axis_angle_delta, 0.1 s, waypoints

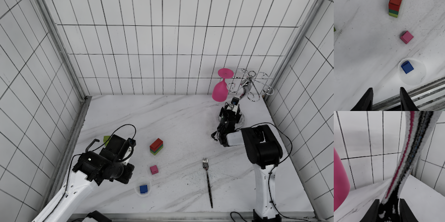R 574 -313 123, 86 -51 -1, -51 -86 2, 30. L 186 213 171, 34 -13 -93, -39 -92 -1, 36. Camera -130 60 897, 65 -1 -76, 0 -100 1

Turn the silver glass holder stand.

right position: -0.4 0.2 0.1; rotation: 0.01 0.01 1.00 23.1; gripper: 0.0
left position: -0.1 -0.1 0.0; rotation: 0.29 0.63 0.72 0.4; gripper: 3.6
